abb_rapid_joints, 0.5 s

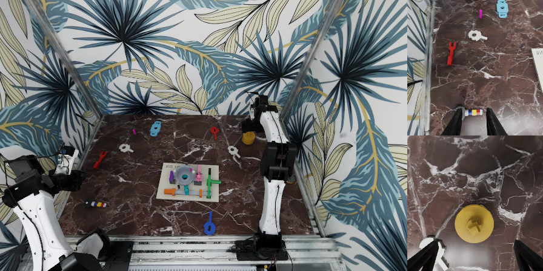R joints -4 133 125 -60 -1 -7, 543 -339 103, 36 0 -93, 3 -100 1, 91. L joints 39 54 60 -64 28 36, 222 384 227, 64 -6 -76, -10 -100 0, 28. Camera -113 -65 890, 62 -1 -79, -1 -100 1
T_ROB_R: MoveAbsJ [-4.4,133.5,125.2,-59.7,-1.0,-6.7], vmax, fine, tool0;
T_ROB_R: g_MoveTo 91.5;
T_ROB_L: MoveAbsJ [39.3,53.8,59.9,-64.2,27.5,36.2], vmax, fine, tool0;
T_ROB_L: g_MoveTo 27.9;

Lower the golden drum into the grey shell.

T_ROB_R: MoveAbsJ [-4.6,135.0,123.8,-58.4,-1.9,-7.2], vmax, fine, tool0;
T_ROB_R: g_MoveTo 92.4;
T_ROB_L: g_MoveTo 28.2;
